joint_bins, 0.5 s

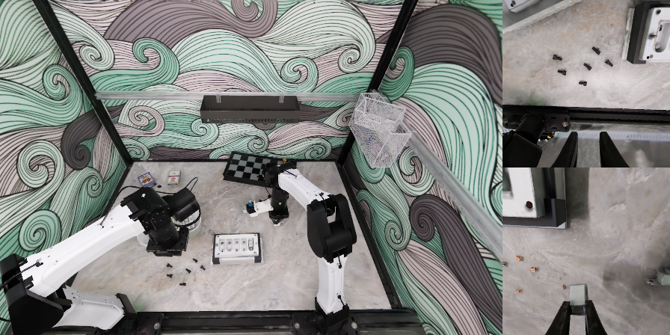R joints 21 115 93 -74 -3 -72, 328 -167 95, -11 2 -99, 99 5 -11, 15. L joints -44 80 78 -89 0 -47, 155 154 200, 0 1 -100, 4 -100 -1, 21. Camera -123 -65 854, 69 -1 -72, 0 -100 1

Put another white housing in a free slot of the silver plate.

148 130 146 115 117 216 0 127 129 129 128 128 127 56
